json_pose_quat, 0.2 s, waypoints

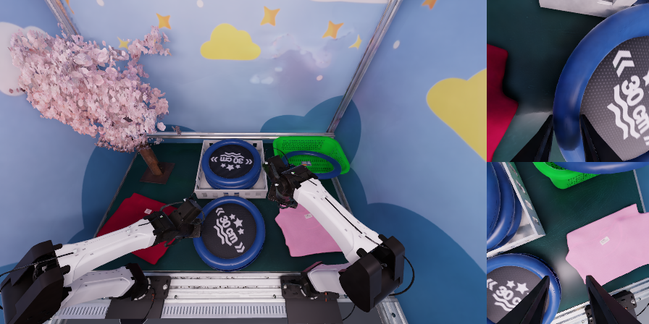R 271 -220 173, 29 -16 -94, -38 -93 4, 54. L 196 130 49, 31 -18 -93, 1 -98 19, 39. Camera -53 -55 795, 63 -1 -77, 0 -100 1
{"right": {"position": [0.271, -0.220, 0.173], "rotation": [0.054, 0.968, -0.185, 0.162], "gripper": 0.054}, "left": {"position": [0.196, 0.130, 0.049], "rotation": [0.094, 0.983, 0.019, 0.154], "gripper": 0.039}}

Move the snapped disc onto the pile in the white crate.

{"right": {"position": [0.317, -0.278, 0.200], "rotation": [0.098, 0.932, -0.299, 0.180], "gripper": 0.061}, "left": {"position": [0.201, 0.124, 0.048], "rotation": [0.105, 0.981, 0.015, 0.163], "gripper": 0.018}}
